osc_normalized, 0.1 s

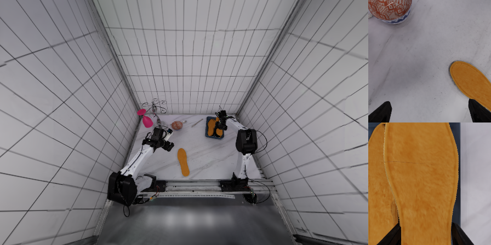R 487 -288 74, 38 -13 -92, -24 -97 4, 59. L 281 193 147, 46 -34 -82, -59 -81 1, 93. Camera -130 70 888, 64 -1 -76, -1 -100 0

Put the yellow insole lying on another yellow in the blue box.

[-0.003, -0.001, -0.049, 0.000, 0.000, 0.000, 0.60, 0.000, 0.000, 0.000, 0.000, 0.000, 0.000, -1.00]
